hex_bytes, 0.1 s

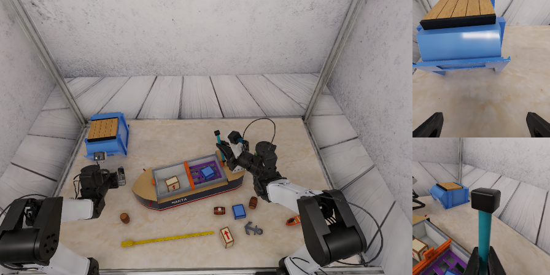R 47 644 534, -74 7 66, 65 -16 74, 11. L -394 788 522, -13 46 88, 99 6 12, 92. Camera 865, 0 75 66, 100 1 0

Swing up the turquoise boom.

7FA8117F47FF816823E5680080080080080080001F
